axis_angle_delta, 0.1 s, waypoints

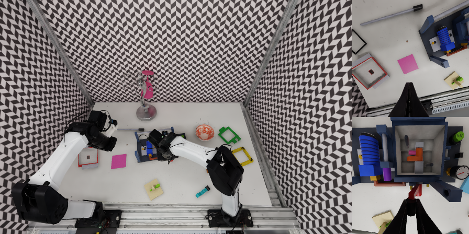R 276 -9 80, 27 6 -96, 16 -99 -1, 17. L 286 266 167, 24 -6 -97, -25 -97 0, 0. Camera -107 -60 880, 63 0 -77, 0 -100 -1

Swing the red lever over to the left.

right position: -0.1 0.9 -0.2; rotation: -0.67 0.65 -0.36 0.7; gripper: 0.9
left position: 0.0 0.0 0.0; rotation: 0.48 0.26 -0.84 0.6
